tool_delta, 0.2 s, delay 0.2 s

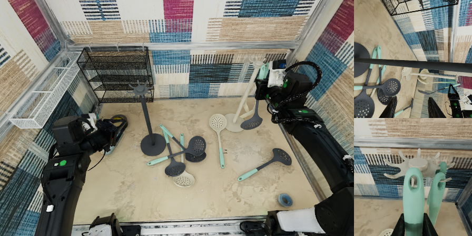R 339 432 536, -7 22 97, 100 0 7, 20. L -209 485 355, 45 38 81, 35 -91 23, 38. Camera 795, -1 78 63, 100 1 0

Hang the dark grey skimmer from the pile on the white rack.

R493506509524501493481 L500499500500500500501
